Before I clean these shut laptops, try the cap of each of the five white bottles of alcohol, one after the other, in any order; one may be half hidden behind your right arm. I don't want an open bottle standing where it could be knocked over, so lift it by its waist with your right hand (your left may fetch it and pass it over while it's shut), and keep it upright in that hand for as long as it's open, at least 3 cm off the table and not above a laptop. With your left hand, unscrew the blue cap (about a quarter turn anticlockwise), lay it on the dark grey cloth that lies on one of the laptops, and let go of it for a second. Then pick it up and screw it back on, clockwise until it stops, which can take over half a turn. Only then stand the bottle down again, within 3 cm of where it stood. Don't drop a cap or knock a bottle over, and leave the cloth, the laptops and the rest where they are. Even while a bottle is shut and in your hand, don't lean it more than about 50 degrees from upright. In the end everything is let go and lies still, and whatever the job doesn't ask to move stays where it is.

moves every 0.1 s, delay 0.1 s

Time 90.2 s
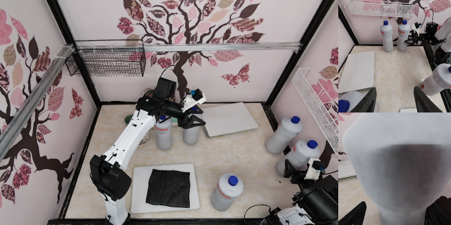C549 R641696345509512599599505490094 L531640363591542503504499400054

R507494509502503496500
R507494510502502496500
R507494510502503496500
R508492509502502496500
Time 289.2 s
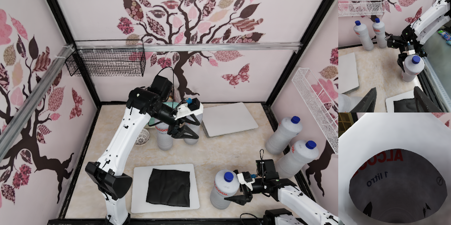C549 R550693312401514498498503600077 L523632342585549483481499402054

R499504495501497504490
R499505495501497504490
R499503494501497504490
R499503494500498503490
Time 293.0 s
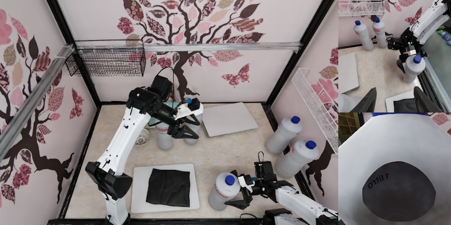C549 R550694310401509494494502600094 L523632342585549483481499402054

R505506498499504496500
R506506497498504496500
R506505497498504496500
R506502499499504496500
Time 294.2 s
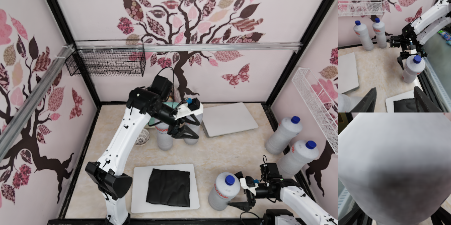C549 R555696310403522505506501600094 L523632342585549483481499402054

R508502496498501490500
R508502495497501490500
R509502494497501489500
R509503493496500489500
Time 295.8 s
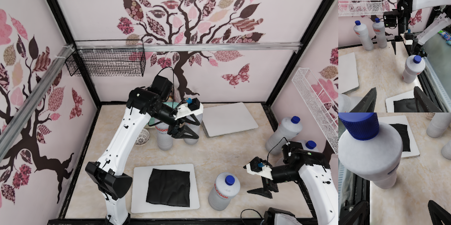C549 R574681319430570512513496599094 L523632342585549483481499402054

R501500491494500499500
R500500491495500500500
R499500493495500500500
R499500493496500500500
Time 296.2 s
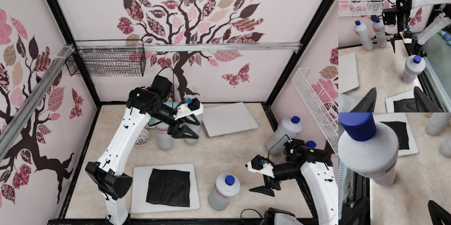C549 R574681317431571510513498599094 L523632342585549483481499402054

R499499495497500500500
R500499497
hold
hold
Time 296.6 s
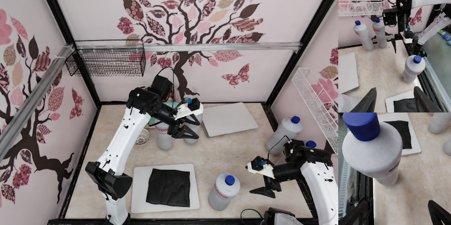C549 R574681316431571508513501599094 L523632342585549483481499402054

hold
hold
hold
hold
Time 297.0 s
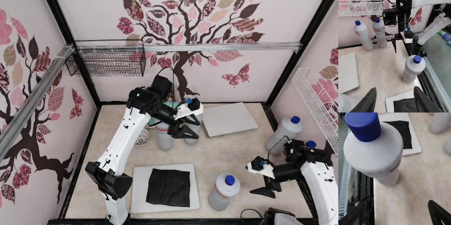C549 R574680316431571508513501599094 L523632342585549483481499402054

hold
hold
hold
hold
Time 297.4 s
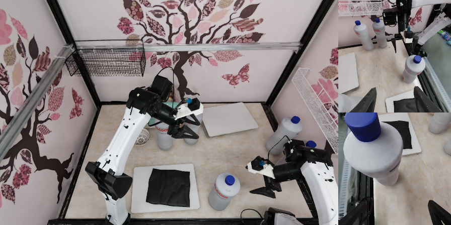C549 R574680316431571508513501599094 L523632342585549483481499402054

hold
hold
hold
hold
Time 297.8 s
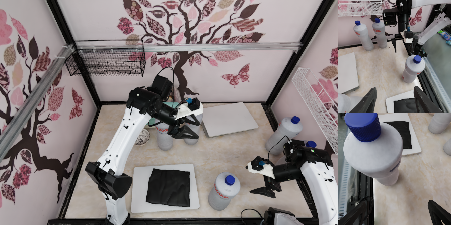C549 R574680316431571508513501599094 L523632342585549483481499402054

hold
hold
hold
hold
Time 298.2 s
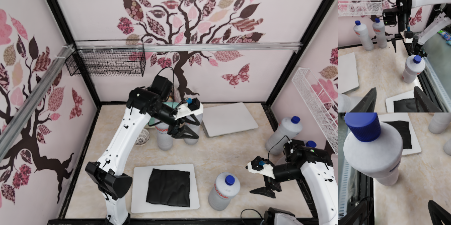C549 R574680316431571508513501599094 L523632342585549483481499402054

done
